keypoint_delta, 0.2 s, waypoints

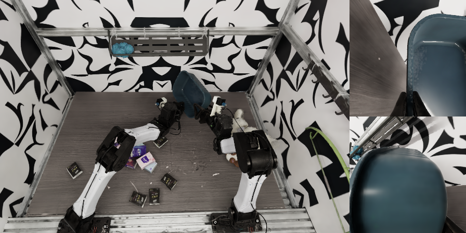R 145 701 610, -45 -4 89, 80 43 43, 66. L 56 767 671, 44 24 86, 25 -96 14, 6. Camera 879, 2 79 61, 100 -2 0

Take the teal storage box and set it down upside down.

R499502500531520516467485481 L502500498499504500502492502
